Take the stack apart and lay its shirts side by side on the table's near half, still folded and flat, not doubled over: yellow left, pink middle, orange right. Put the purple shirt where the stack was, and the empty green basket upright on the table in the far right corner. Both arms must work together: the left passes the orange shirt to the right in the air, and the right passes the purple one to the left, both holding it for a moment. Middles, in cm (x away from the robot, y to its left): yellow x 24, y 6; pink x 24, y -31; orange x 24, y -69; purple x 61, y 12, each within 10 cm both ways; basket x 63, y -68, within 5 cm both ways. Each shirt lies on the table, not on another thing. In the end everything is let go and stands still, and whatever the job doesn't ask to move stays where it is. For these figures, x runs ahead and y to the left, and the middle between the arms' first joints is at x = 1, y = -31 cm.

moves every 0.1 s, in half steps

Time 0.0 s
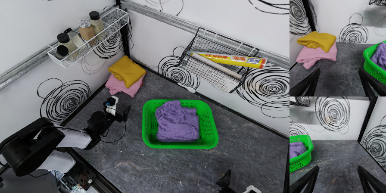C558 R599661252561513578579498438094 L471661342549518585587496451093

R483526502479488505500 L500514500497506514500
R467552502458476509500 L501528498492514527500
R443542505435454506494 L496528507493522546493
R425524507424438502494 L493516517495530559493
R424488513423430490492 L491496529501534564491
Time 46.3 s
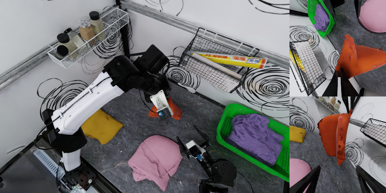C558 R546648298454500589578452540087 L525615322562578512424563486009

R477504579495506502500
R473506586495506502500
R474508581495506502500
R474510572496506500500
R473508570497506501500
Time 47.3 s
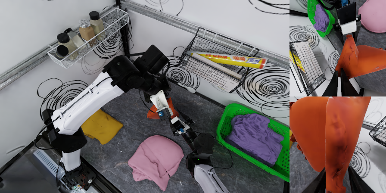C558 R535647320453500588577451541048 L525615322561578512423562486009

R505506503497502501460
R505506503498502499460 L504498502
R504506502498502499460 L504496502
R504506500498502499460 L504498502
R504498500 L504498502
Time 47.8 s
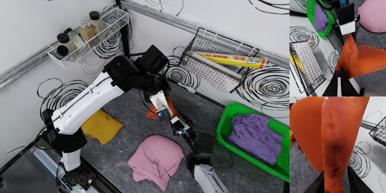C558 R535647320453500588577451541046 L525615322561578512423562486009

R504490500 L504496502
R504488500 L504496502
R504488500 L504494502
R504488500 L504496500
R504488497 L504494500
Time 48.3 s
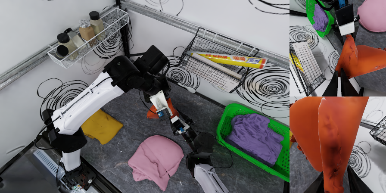C558 R535648321453501588577452541045 L525616322560579512423562486009

R504488497 L504496500
R504488497 L504496500
R504488497 L504496500
R504488497 L504494502
R504490497 L504496502
R503490499 L504496500
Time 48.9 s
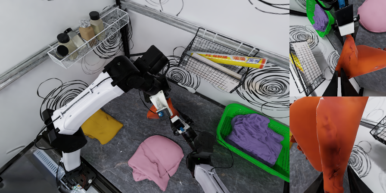C558 R535648320454502589577452542045 L525616322561579512423562485008

R503490499 L504496500
R503490499 L503496499
R501490498 L502496501
R500490500 L502496501
R500492500
R500492500
R500492500
R500492500
R500492500
R498492499
R498494499
R498494499
R498494499
R498494499
R498494499
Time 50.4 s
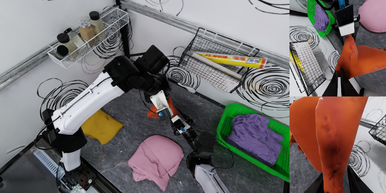C558 R536647320454502589578452541045 L525615322561578512423562486008

R498494499 L500498500498500499538
R498496499 L500500500498500499538
R496498498502498501460 L496506498500502504527
R496500498499498502460 L485526494499504513500
R496502498499498502460 L483530493499504515500
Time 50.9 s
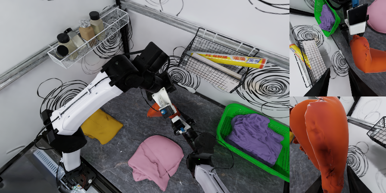C558 R536646320455500589578451539043 L528611322567573514428568485046

R496504500 L482532495498502517500
R510510485493508492490 L471526498500506512507
R524514472487516482490 L466516504503506506507
R550518429476536464490 L463488505512518466520
R576512398469550449490 L465450510522526423517
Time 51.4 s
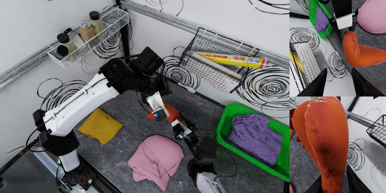C558 R539647312463510592576446536043 L521617321566574509427567487064

R591508367465556440490 L460446498525534400517
R602498360466556438490 L470442493532538392509
R603514358462550440490 L485458482531540394512
R606538357453546445490 L481474476526540398508
R614554366446540452490 L476496478517530416510
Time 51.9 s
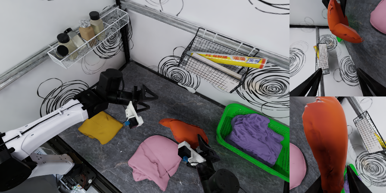C558 R554637285499527596562424522042 L510622318595531501469595499086

R617558370445534459490 L470510479510524428506
R625560379445530463490 L473518483505516450505
R627564385445526467490 L481520489501510469500
R629564393443524471490 L494498499503506481500
R629556397445522472490 L498498504501502489500
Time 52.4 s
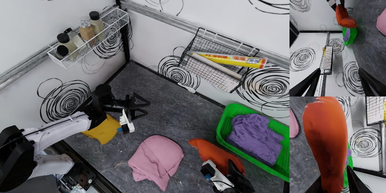C558 R581642262529547583550418529042 L505628315599508493492600500092

R630540405449520472490 L499500506
R632520408455520471490 L499506506
R623520408459520475490 L498512508
R613530407459520480490 L498516508
R555552405467512489490 L499516506
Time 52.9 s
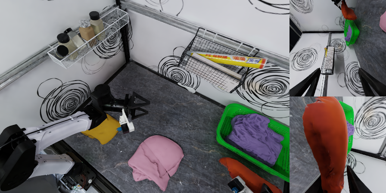C558 R606645242553557563543418539042 L505628315600506493494600501092

R505564404477506496490 L500510504
R456578410485498503490 L499504502
R436580417490494506490
R431582426492492510490
R428586428491490513490
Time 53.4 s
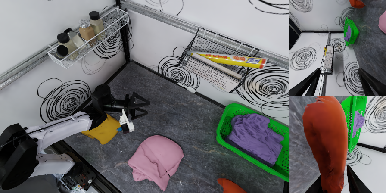C558 R599657224557558558541419542042 L505629316600506493494600500092

R424592431491490516490
R421594432490488518490
R426598435488492521490
R431600439487494523490
R445590451487496525490
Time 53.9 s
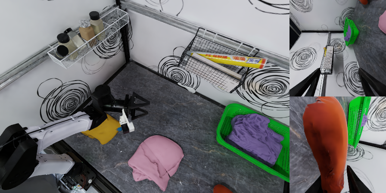C558 R591666211560555558537416540042 L505629316600506493494600500092

R459564466491498520490
R472540485493496517490
R475530495496494516490
R478528499496494516490
R480528498496494516490
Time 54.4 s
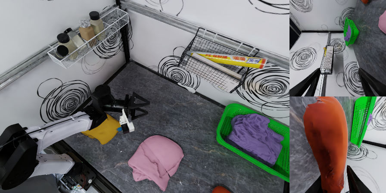C558 R589669208560556557538417541042 L505629316600506493494600500092

R480528498497496514490
R480526498497496514490
R482524499497496514490
R487516499499496511490
R493510501501498507490
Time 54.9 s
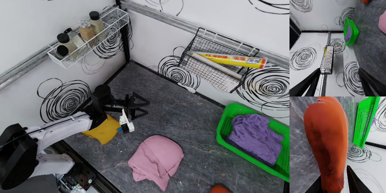C558 R587672208556560557542420543042 L505629316600506493494600500092

R495506502
R496502503
hold
hold
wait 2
R500510496495502504490
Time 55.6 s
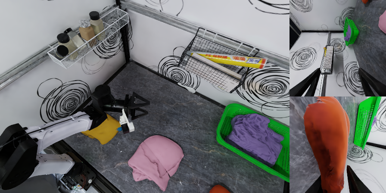C558 R587673207555561557543421543042 L505629316600506493494600500092

R500518491489504508490
R497532485480504516535
R494538478473506520535
R473516462458506543533
R457478454449506556505
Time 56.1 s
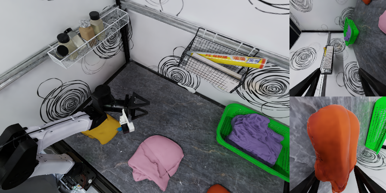C558 R583678205542577547557437553078 L505629316600506493494600499092

R486404476467516544500
R510368499486526526500
R533364527505544521500
R546376548512556525500
R567420582520562529495
